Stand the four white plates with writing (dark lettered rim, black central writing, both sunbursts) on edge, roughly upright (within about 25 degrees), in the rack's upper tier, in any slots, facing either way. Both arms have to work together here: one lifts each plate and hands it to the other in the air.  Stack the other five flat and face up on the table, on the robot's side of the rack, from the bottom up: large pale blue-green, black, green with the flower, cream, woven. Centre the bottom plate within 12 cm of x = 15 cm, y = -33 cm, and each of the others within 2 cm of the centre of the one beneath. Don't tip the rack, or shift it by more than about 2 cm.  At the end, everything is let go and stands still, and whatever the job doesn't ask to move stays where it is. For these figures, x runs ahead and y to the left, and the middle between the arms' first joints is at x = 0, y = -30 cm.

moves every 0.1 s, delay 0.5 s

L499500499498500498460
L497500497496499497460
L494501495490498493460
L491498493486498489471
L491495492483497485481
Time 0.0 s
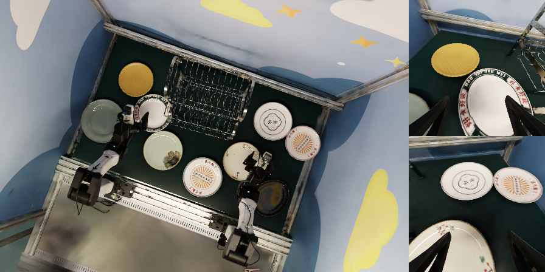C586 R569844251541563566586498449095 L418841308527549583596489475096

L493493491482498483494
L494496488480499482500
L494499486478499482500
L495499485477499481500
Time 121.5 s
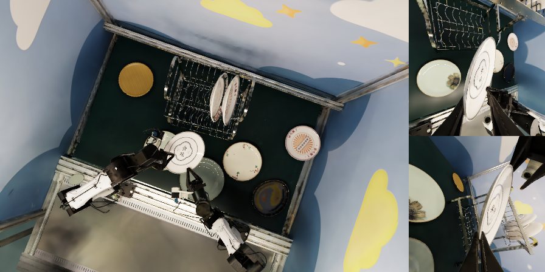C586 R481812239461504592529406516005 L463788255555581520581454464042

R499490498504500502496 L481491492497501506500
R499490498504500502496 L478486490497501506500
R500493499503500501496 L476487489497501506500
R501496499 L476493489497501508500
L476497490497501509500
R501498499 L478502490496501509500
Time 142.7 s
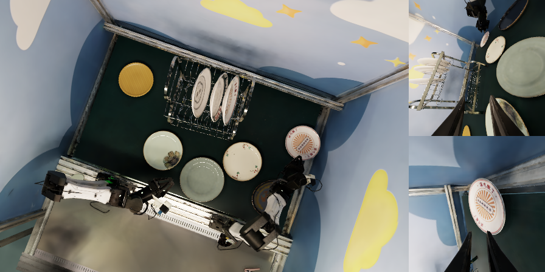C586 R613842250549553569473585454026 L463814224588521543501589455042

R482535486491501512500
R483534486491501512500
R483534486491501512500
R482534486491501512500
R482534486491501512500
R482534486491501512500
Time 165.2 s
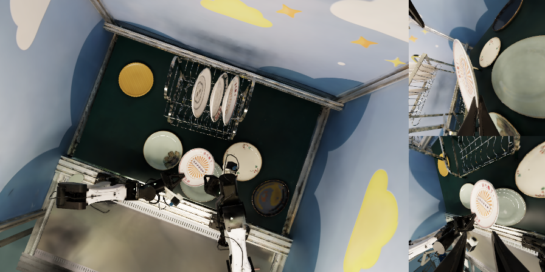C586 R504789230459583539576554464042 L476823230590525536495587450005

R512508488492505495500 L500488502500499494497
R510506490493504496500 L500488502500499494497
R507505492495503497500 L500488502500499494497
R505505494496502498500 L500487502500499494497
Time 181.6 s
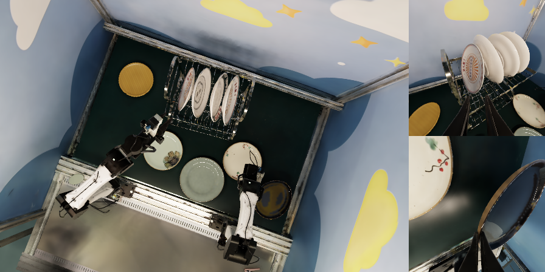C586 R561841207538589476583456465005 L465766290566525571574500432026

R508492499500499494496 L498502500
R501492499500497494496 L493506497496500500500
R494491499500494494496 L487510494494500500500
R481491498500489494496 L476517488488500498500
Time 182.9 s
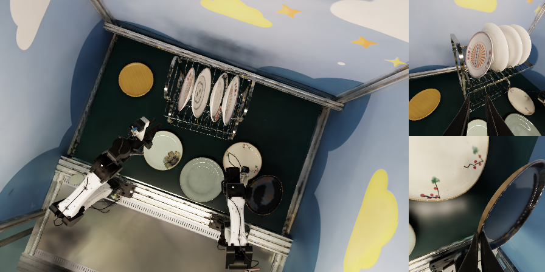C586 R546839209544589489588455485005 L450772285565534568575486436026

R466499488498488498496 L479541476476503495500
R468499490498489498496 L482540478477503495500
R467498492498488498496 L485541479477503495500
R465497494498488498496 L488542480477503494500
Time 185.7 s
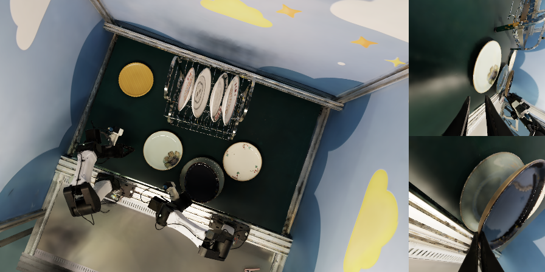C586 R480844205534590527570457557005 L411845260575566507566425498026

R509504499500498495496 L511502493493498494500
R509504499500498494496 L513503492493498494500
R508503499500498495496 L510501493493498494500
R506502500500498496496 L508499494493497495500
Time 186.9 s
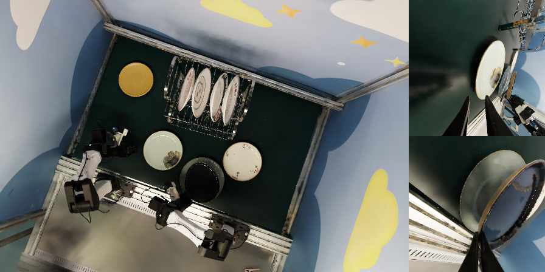C586 R480845204535590526569456558005 L414850260575565506566425499026

R506501500500499496496 L505497491493499495500
R506501500500499496496 L505497491493499495500
R506501500501499496496 L505497491493499495500
R506501500501499496496 L505498491493499495500
R506501500501499496496 L504499492494499496500
R506501501501499496496 L502499494496499498500
R506500501501499496496 L501499496497499499500
R506500501501499497496 L501500496
R506499501501499497496 L501500497
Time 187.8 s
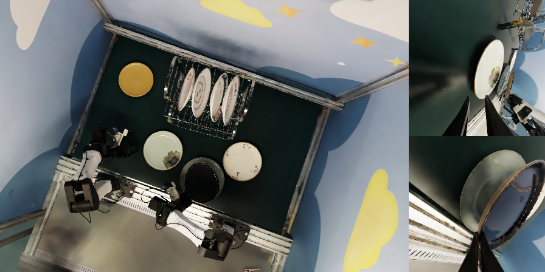C586 R480845204535590526569456558005 L415850259577564505564423501026

R506499501501499497496 L501500497
R505499501501499497496 L501500497
R505499501501499497496 L501500497
R505499501501499497496 L501500497
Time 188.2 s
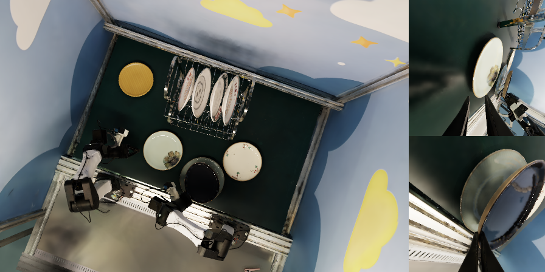C586 R480845204535590526569456558005 L416849259578563504563422503026

R505499501501499497496 L501500497
R505499501501499497496 L501500497
R505499501
R504499501
R503499500
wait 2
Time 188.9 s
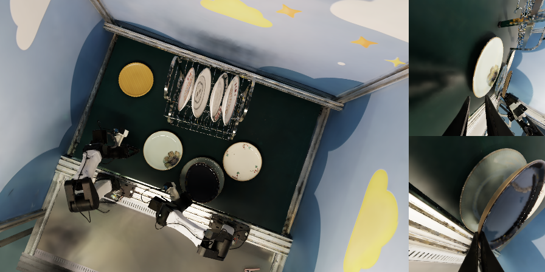C586 R481845204536589527568455558005 L416850258578563503562422504026

hold
hold
hold
R499507503 L505504500
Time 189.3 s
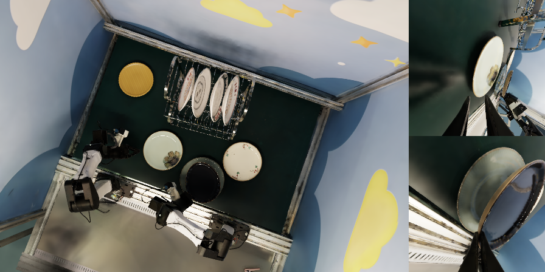C586 R482845204537589527567454558005 L416850258578562503562422505026

R498515506500498500496 L510509500501500499500
R498524506 L516515502
R495530505500499503496 L519518507503499499500
R493526504500501505496 L519517512504498500500
R490521504500502506496 L517515515504497500500
R489516502500502506514 L514512517504496500500
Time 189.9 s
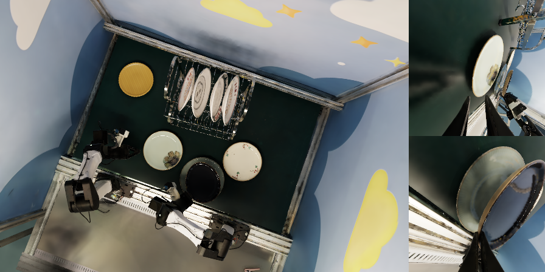C586 R482846204539588527566453559005 L417851256578562501562422505026

R489515500500502505510 L511510517504496500500
R491512499499502505507 L506507515504496500500
R491512497498503506500 L502505514504497501500
R489508496497503507500 L500503512504498501500
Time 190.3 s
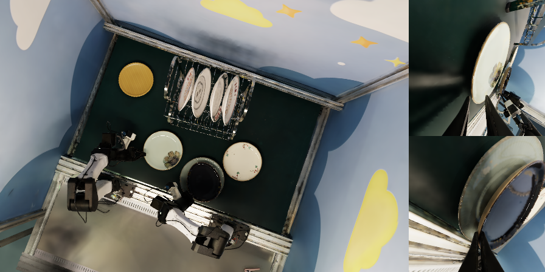C586 R483854204540588527563452561005 L424856254579562499562421504026

R488504494497504507500 L499503509503499501500
R485495492497504507500 L499503508503499501474
R481487489497504507500 L499503507502499502474
R479475489497504507500 L499502507503499501491
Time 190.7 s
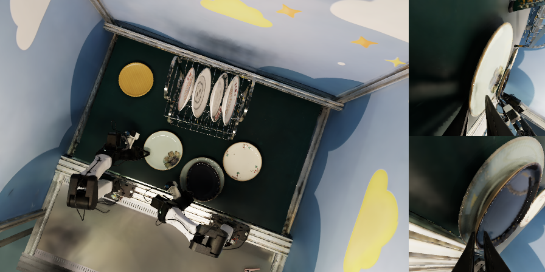C586 R483855205541587530562450560015 L427858256579561501561421506026

R479467488498504508500 L496506507503499504500
R494468492497507511512 L496506506503499504500
R508472495496509514512 L496506506503499504500
R523483499495512518507 L496502506503499503497
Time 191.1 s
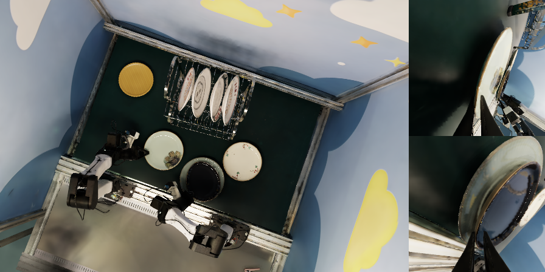C586 R482853205541586530562449560015 L427857256581559502559419505004

R531495502493514521500 L496497506503499502497
R526505501491512520500 L496495506503499501497
R518508503491510523500 L497484506503500498497
R513509505492509526500 L498474507504500495497
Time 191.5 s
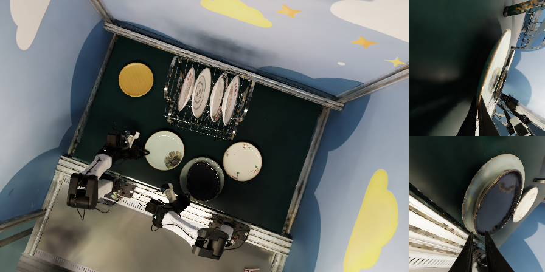C586 R480843204538587532564450558026 L427857256581559502559419505004

R511509505493508526500 L500469509505500493497
R510506508495507528500 L503460512507501489497
R509506510496506529500 L506453513507502486497
R506506511497505528500 L508452512507502484497
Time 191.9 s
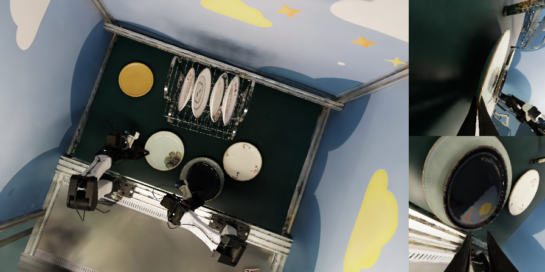C586 R496840207534591525576458549026 L427856255581559501559419507004

R506504513498504528500 L518453505507506484497
R507504516499503529500 L527457499506509485497
R506503517500502528500 L529462497505509487497
R504501518502501528500 L536466496504511489497
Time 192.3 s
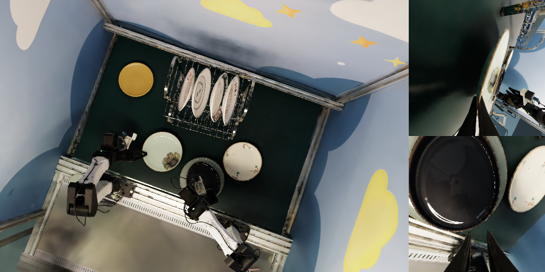C586 R510841209524596517588471538026 L425851255581559502558419509004

R502500520504500528500 L541469497505511490497
R506499522505501528500 L547472496506513491497
R498499522506499523500 L537474505507508492497
R498498525507498523500 L537476508508507493497
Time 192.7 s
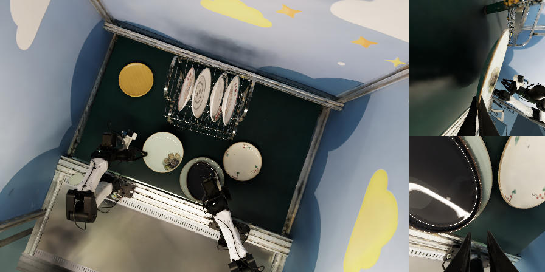C586 R522843210512599509596486525026 L430844252584554497554416505004

R502494529509499523500 L541477508509507494497
R513492533510504524500 L549476504510510494497
R505491532512502521500 L541476508510508493497
R505491531512501521500 L543475511510507492497
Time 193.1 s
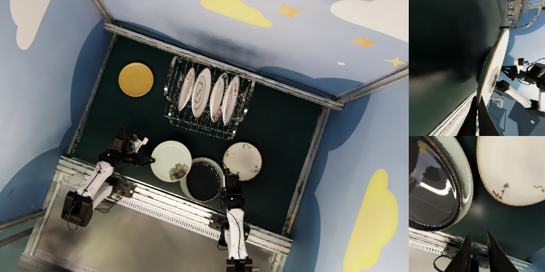C586 R531845210498600504599501516026 L440841244583552482553415500004

R508491531512502521500 L547474510510508492497
R518491534512506522500 L555474504510511491497
R511491531512504519500 L546474505509509490497
R513490531513505519500 L546475506509508490497
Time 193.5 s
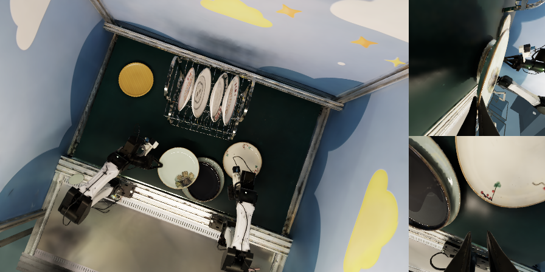C586 R538846213486599501599514509026 L449841239579555472556417495004

R517490532512506520500 L549477504509509490497
R522491533512508521500 L554477502509510490497
R527492534512510522500 L548484502508509489497
R527491533512510522500 L540490507508506488497
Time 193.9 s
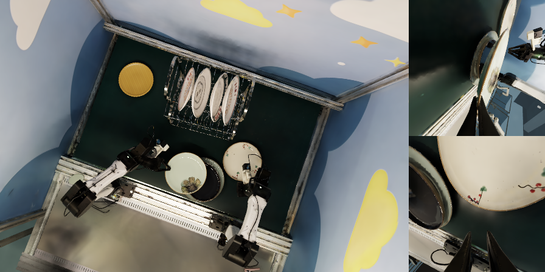C586 R545846216474596502596526502026 L459841235574557464557419488004

R525490532512510521500 L533492510507504488497
R526490531512511521500 L529491512507502488497
R526489531511512522500 L527487514508502486497
R525490530511513520500 L527484514508502485497
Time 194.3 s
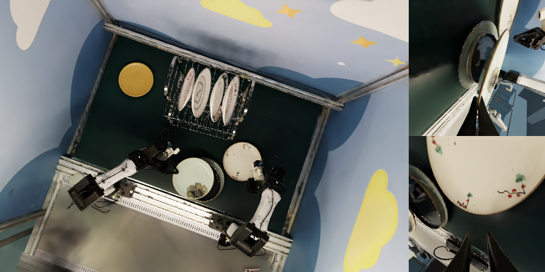C586 R554847219462592503592538494026 L468841231568559457558420482004

R523491529511513520500 L525483514508502485497
R517491527510512519500 L523482513507502486497
R516491527510512518500 L522481512507502486497
R512492525510511515500 L521480511507502487497
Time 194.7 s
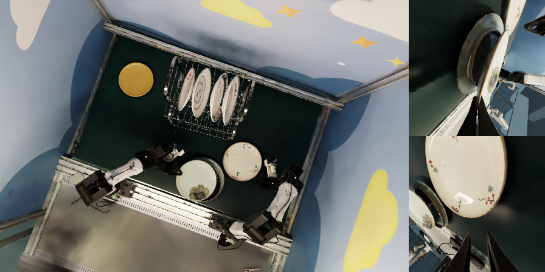C586 R566847224449586506585551485026 L470846230566560455559422481004

R504494523511510513500 L521481511507502487497
R499497523511510511500 L520481511507502487497
R497499524511509510500 L520481511507502487497
R497501525511509509500 L520481511507502487497
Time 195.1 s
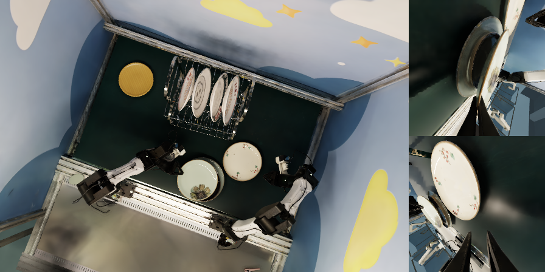C586 R575848228440579510576561478026 L471846231567560456558421480004

R496502525511509508500 L520481511507502487497
R496501524511509507500 L520481511507502487497
R495502524511508506500 L519482510506501488497
R495502523511508506500 L517483509505501489497
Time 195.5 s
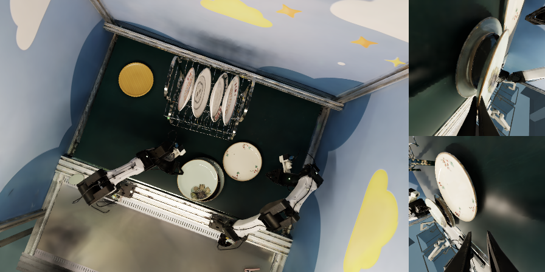C586 R576848229435575511572565475026 L471846231567560456558421480004

R496501523511508505500 L513487507504501491497
R498499522511508505500 L510490504502501494497
R499498522511508505500 L509491503502501494497
R499497522511507505500 L508491503502501495497
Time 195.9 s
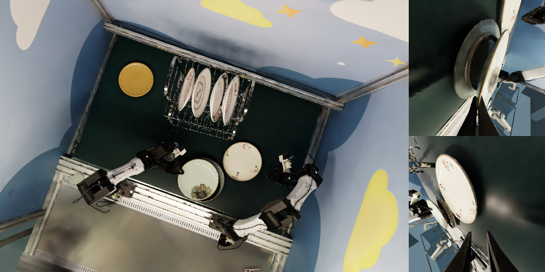C586 R575850229434574512570567474026 L473845232569558457555419478004

R499497522511507505500 L508491503502501495497
R499497522511507505500 L508491503502501495497
R499497521511507505500 L508491503502501495497
R499497522511507505500 L508492503502501495497
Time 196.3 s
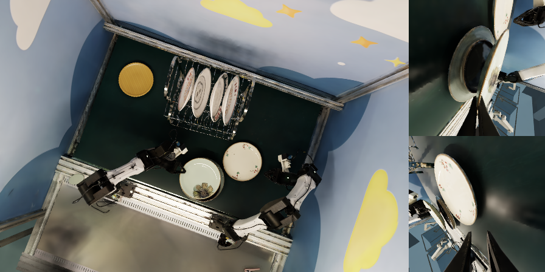C586 R574851230434574512570567473026 L474844233570557458553418477004

R499497522511507505500 L507492503501501495497
R499497522511507505500 L505494502501501496497
R499497521511507505500 L503496500500501497497
R499497521511507505500 L503497500
R499497520510507505500 L503497500
R498496519510507505500 L503497500
R498497518509506505500 L503496500
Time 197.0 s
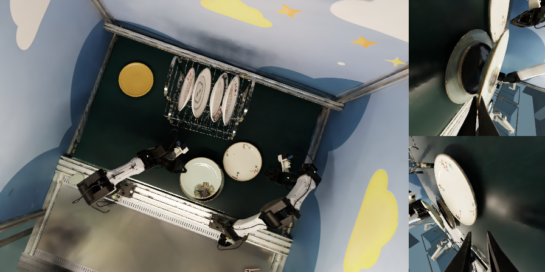C586 R574851230434574512570567473026 L476843234572556459551417475004

R498496517509506505500 L503496500
R498496517509506505500 L502496500
R498496517509506505500 L502497500
R498496517509506505500 L502497500
